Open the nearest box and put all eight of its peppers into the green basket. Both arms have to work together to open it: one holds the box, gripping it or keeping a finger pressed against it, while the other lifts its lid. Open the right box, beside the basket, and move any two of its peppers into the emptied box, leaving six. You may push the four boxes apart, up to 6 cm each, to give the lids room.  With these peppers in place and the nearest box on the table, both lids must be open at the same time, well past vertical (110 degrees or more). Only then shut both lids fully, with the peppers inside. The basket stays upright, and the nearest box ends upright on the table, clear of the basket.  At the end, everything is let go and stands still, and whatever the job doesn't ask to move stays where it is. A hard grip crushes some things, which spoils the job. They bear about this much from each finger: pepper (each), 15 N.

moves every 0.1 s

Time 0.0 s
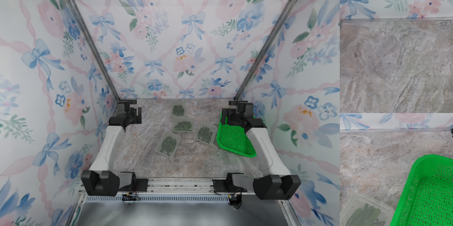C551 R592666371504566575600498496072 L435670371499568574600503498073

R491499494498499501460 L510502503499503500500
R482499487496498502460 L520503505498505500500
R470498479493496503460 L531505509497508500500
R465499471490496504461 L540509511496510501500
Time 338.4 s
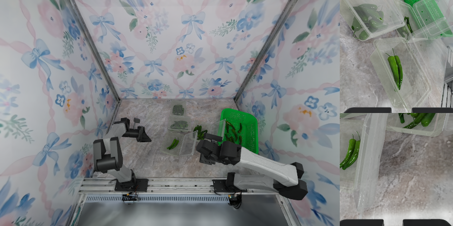C551 R543684313486589543596523484000 L466702349589545512542432440000

R515517522504494512500 L528525523483504498500
R504519529503493509500 L527527523483504499500
R497520533502492508500 L527528523484504499500
R491519536502491507508 L528527519488503499500
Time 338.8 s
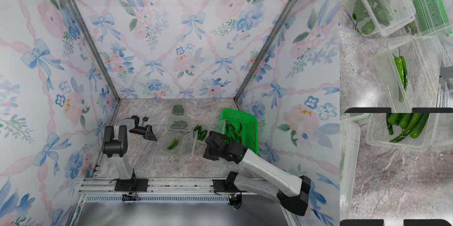C551 R550691322482588544595528483000 L475712353589545497538421452000

R488519538502491507500 L530525514492501499500
R485519539502491506500 L527519508496500499500
R484518540503492507500 L524515506
R479505535503493506500 L519512502
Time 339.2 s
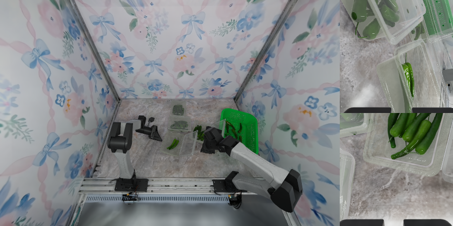C551 R549699334480588542595529485000 L482718355589545494537419454000

R475494529504494506500 L517511500
R474480520504495505500 L512507501
R474468516505496506500 L507505501
R475463512504497505500 L504503501
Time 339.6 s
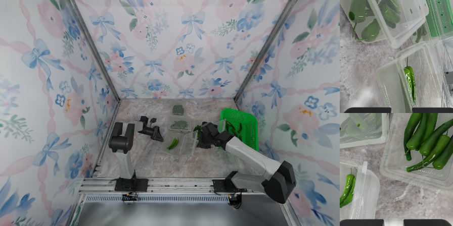C551 R542694340476586544594532489000 L486719355590544495537419455000

R478466507501498503500 L502503500
R478470504 L502503498
R478471503 L502503498
R474474504 L501503497
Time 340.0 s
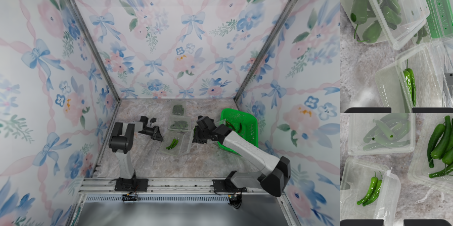C551 R534683343472585545594534493000 L486719355590544495538419455000

R472476506 L501502498
R469484507498502499500 L501502498
R468490508498502499500
R466499509498503499500
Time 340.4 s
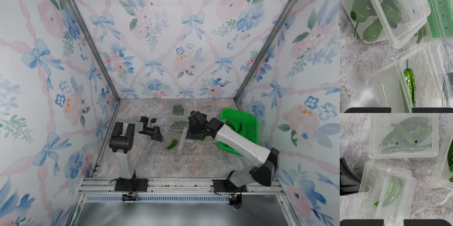C551 R522678347472585544594534493000 L486720355590544495538419456000

R465505511498503500500
R465512511498503500500 L493496501
R465515512 L486492503
R465517513 L480487504
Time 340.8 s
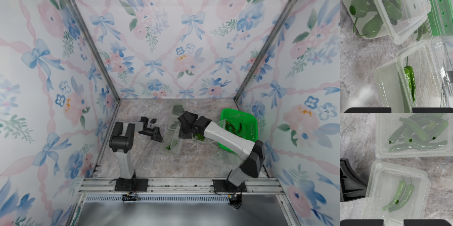C551 R512683349475588541595531491000 L485720354589544493538418457000

R463518515502502503500 L476483506
R464519516503502504500 L473475502506498500540
R464521517503502504500 L474469495509498500540
R465522517503502504500 L475462489512497500540
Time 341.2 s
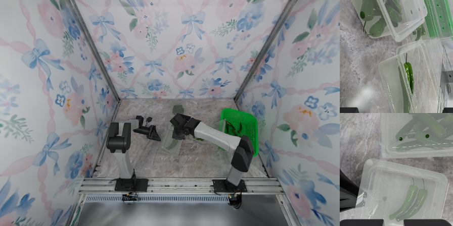C551 R504692351476588541595530491000 L478715355589545497539419456037

R465523516503502504500 L475455487515496500540
R472520513503501505500 L473458485517495501528
R478516511503501505500 L471463483517495501518
R485513509503501505500 L468471480518494503500
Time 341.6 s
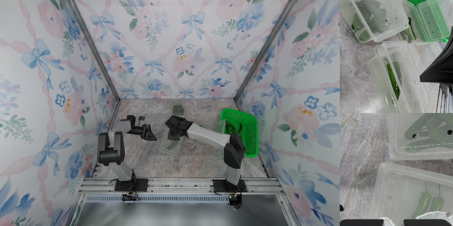C551 R497698354475587542595531491000 L469703352589544510542427446074

R491516507502501504500 L466477478519494504500
R495516503 L464483475521493505500
R496513502 L464487476522493506500
R496508503 L474491482517496505500
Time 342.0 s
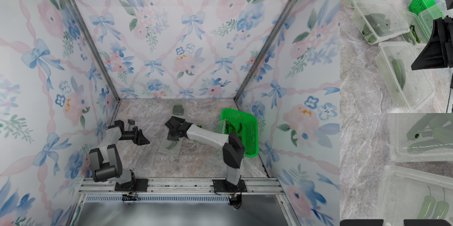C551 R496701355474587543594532491000 L459698347586544525550438439074

R496505503 L479492484515498505500
R497506502 L481493486514499505500
R498506501 L481493484513498505500
R498506501 L483493486512498505500
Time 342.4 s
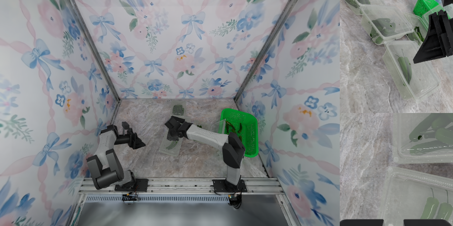C551 R495701355473586544594534491000 L451696343582544535555449434074

R500505500 L488493487510499505500
R500504500 L490494489509499504500
R501504499 L491495490508499504500
R502504499 L491495491508499504500
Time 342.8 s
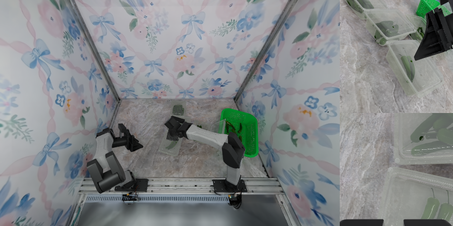C551 R495701356472585544593535491000 L448695342581544540558455432074

R502504498 L492495491507499504500
R502504498 L491495492507499504500
R502504498 L492495492507499503500
R502504498 L495496493505500503500
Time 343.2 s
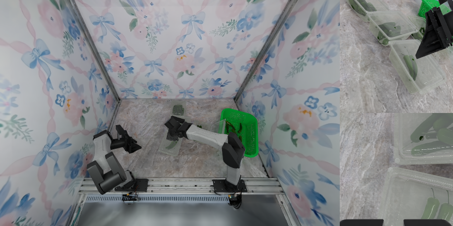C551 R495701356472585544593535491000 L445695341579543543560460431074

R502504498 L498496495504500502500
R502504498 L500496496503500502500
R502503498 L499496497503500502500
R502503498 L499496497503500502500
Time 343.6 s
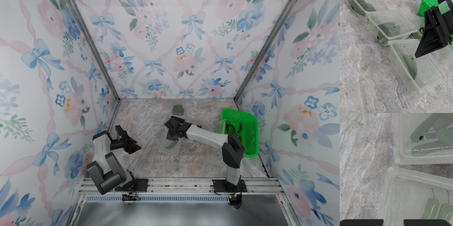C551 R495701356472585544593535491000 L445695340579543543560461430074

R502503498 L499496497503500502500
R502503499 L499496498
R502503499 L499498499
R502503499
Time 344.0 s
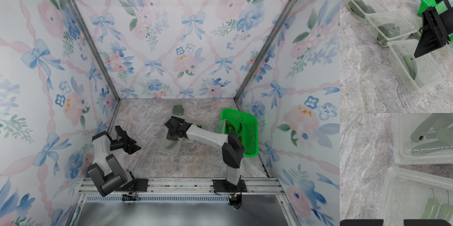C551 R495701356472585544593535491000 L444694339578543544560463429074

R502503499
R502503499
R502503499
R502503499
R502491498
R501480498
R501466499
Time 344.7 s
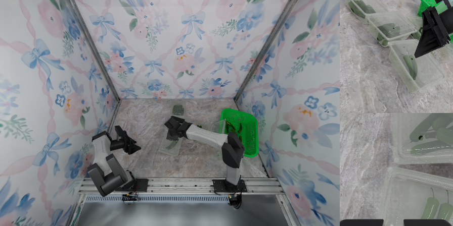C551 R495701355474587543594533490000 L444694339578543545560463429074

R501452499
R509447501503504502500
R516445503505507505500
R529451503507513505500
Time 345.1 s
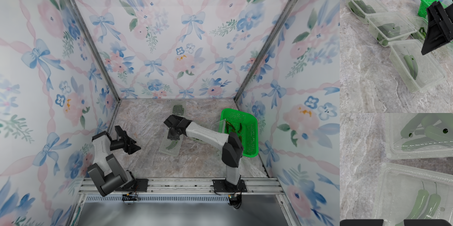C551 R499698353481590538596526487000 L444694339578543545560463429074

R537451504509518506500
R542450507510519507500
R542451509511519507500
R540453510511517508500
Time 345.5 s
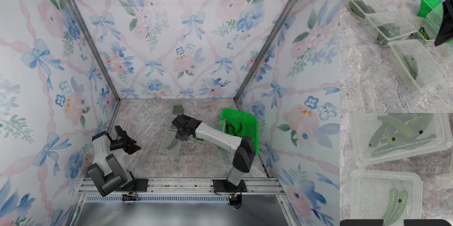C551 R514693351489590542593524472000 L444694339578543545560463429074

R540455508511515507500
R539455507509510508500
R539455507508507508500
R539456506507503508500
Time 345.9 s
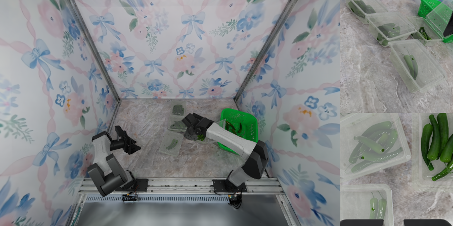C551 R529688352495590544589524462000 L444694339578543545560463429074

R538458502506500508500
R537459499505497507500
R537460498505495507500
R537461497505494507500
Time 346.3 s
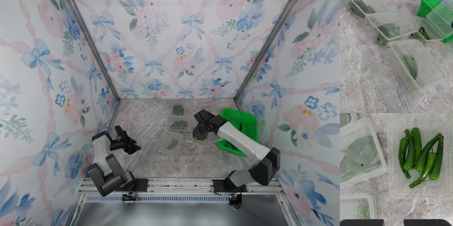C551 R543683352495591542588524459000 L444694339578543545560463429074

R537462496505494507500
R537463495505494506500
R537463495505493506500
R537464495506493505500
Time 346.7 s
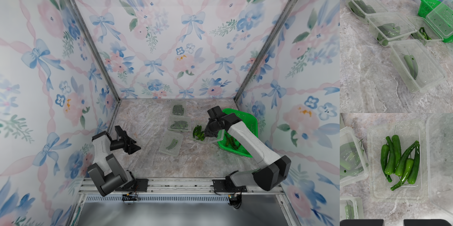C551 R557680350493593537588523458000 L444694339578543545560463429074

R537463496506492505500
R536463497508492505500
R536462499509492505500
R537464500510491505500
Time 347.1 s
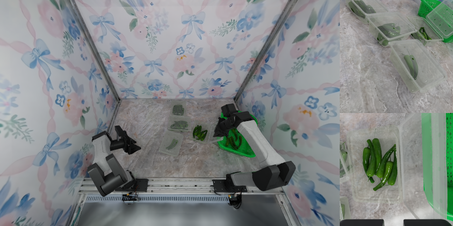C551 R571678349490595531587523457000 L444694339578543545560464429074

R538466501509491504500
R538471503511490503500
R537478505511489503500
R535488508513486502500
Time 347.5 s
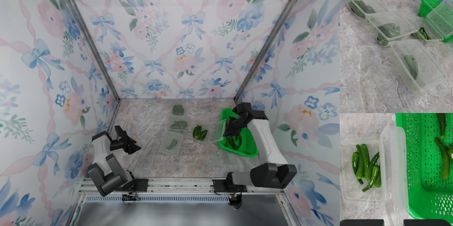C551 R585676348485594529587526459000 L444694339578543545560464429074

R533495512515485501500
R527504517517484501500
R522513522518484500500
R517518528519484500500
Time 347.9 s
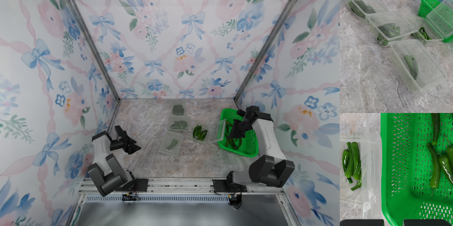C551 R593684347477593528590531468000 L444694339578543545560464429074

R515520533521485499500
R514519538523486498500
R514518541524487497500
R506502542522490497500
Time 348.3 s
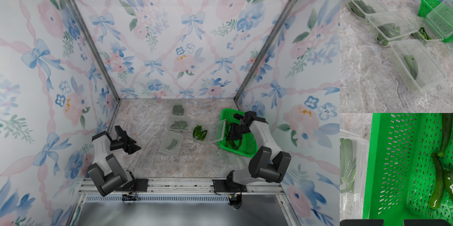C551 R595697351470591529591536480000 L444694339578543545560464429074

R498485542521494496500
R492468539519496496500
R489457535518498496500
R486450534516499496500
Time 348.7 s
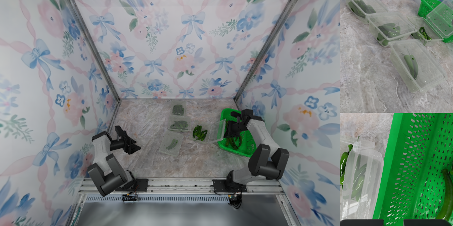C551 R591695357469589534592537487000 L444694339578543545560464429074

R484449530514501497500
R478451526511502497500
R475454524509503497500
R471460524509503497500
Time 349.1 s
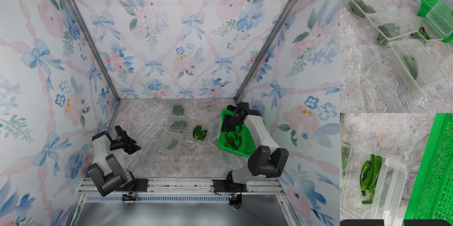C551 R583686363469588536593536491000 L444694339578543545560464429074

R469464525509504497500
R467473525509504498500
R466478527509505498500
R467486528510505499500
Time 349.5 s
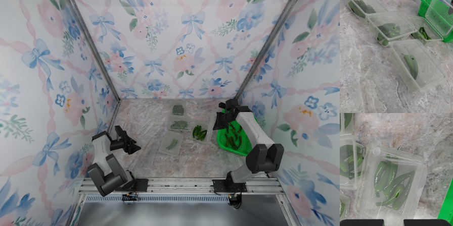C551 R573685365470590532593535490000 L444694339578543545560464429074

R468489533512505499500
R470492536515505500500
R470496536515505500500
R471500535515505500500
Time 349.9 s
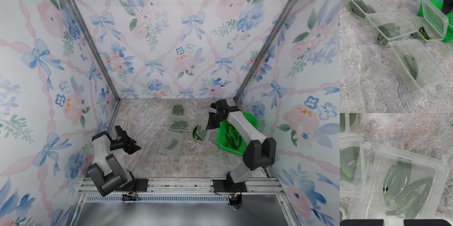C551 R561691369472591532594533489000 L444694339578543545560464429074

R471503534514504500500
R480496531514504501500
R483494530514504502500
R484492530515504502500
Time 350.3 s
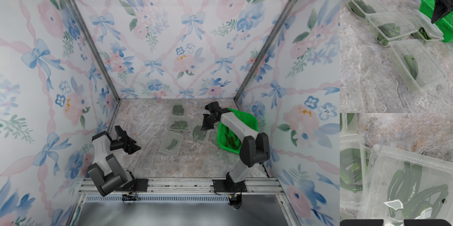C551 R555698372474591532594532488000 L444694339578543545560464429074

R483492529515503502500
R485489526514502502500
R488488525513502502500
R492487524513502502500
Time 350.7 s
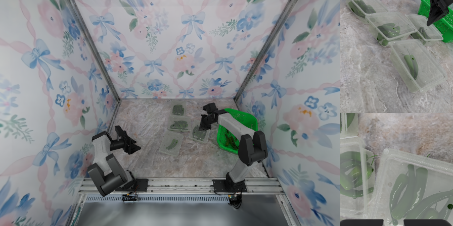C551 R553702374474591533594532488000 L444694340578543545560464429074

R492490523513501502500
R492490521512501502500
R493493519511501502500
R495496518510501501500
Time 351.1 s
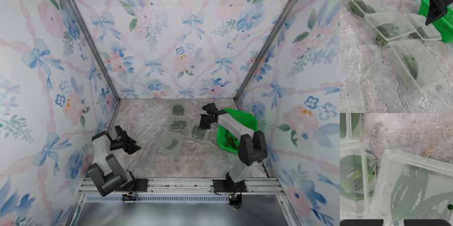C551 R551702375472589536593534488000 L444694340578543545560464429074

R496499517510501500500
R497501515509501500500
R498501514508501499500
R498501513507501498500
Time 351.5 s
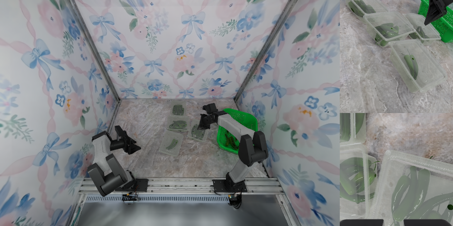C551 R551702376470588538593536489000 L444694340578543545560464429074

R499501513507501498500
R499501513507501498500
R499501513507501498500
R500501512506501497500
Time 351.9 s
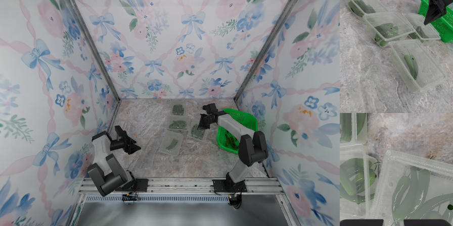C551 R550702376470587539592537489000 L444694340578543545560464429074

R500501511506501497500
R500501511506501497500
R501501511506501497500
R501501511506501497500
R500501511506501497500
R500501511506501497500
R501501511506501497500
R501501511506501497500
R500501511506501497500
R504501509506501497500
R507501506506501497500
R510501504506501497500
R512502502505501497500
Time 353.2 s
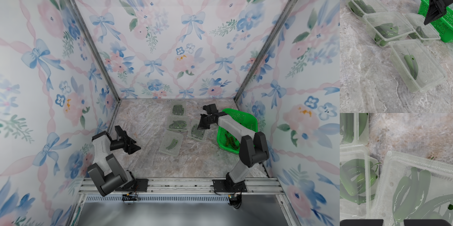C551 R550701377469586541592538490000 L444694340578543545560464429074

R512502501504500496500
R513502499503500496500
R516502497502500495500
R517502495502500494500
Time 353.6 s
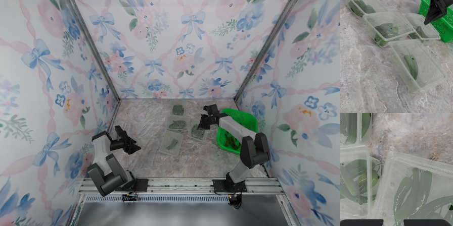C551 R550701377466584542591541491000 L444694340578543545560464429074

R517503495501501494500
R517503496501501493500
R517503496500501492500
R517503496500501492500
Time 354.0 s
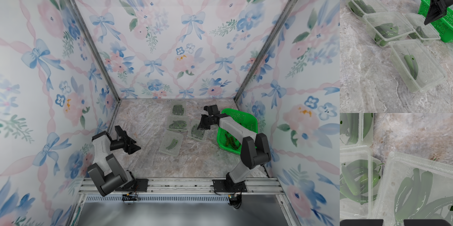C551 R550701376465583543591542492000 L444694340578543545560464429074

R517503496500501492500
R517503496500501492500
R517503496500501492500
R517503496500501492500
R517503495500501492500
R517503496500502492500
R517503496500502492500
R517503496500502492500
R517503496500502492500
R517502496500502492500
R517501496500502492500
R518501495500502492500
R519501495500502492500
R520500494500502492500
R522500494500502492500
R523500493500502492500
R523500493499501492500
R522500493500501492500
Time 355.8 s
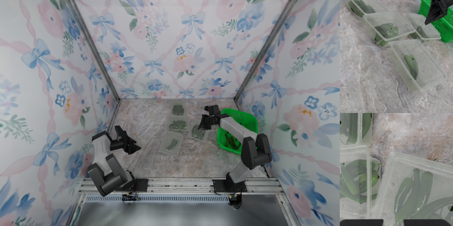C551 R551701376465583543590542492000 L444694340578543545560464429074

R520500493500501492500
R519500494500502492500
R518500494500502492500
R518500494500502492500
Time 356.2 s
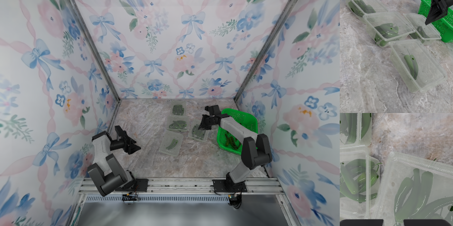C551 R552701376465583543590542493000 L444694340578543545560464429074

R518500494500502492500
R516500495499502492500
R513501497500502493500
R508500499500501496500
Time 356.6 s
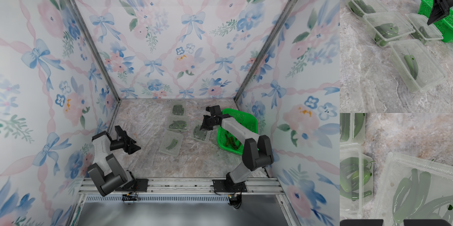C551 R555701374469585543592538492000 L444694340578543545560464429074

R506500500500501496500
R504500501
R503500501
R502500502
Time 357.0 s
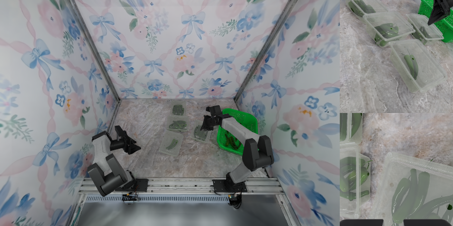C551 R556701374470585543593536492000 L444694340578543545560464429074

R502500502
R502500502
R502500502
R502500502
R502500502
R502500502
R502500502
R502500502
R502489502
R502477502
R501464502
R495450507503500503500
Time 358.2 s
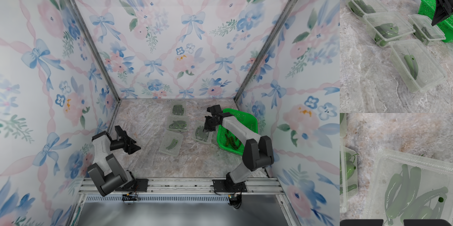C551 R561700370479591536595527488000 L444694340578543545560464429074

R483442506507498505540
R474441502509496505540
R469448489509494503540
R463450480508492503540
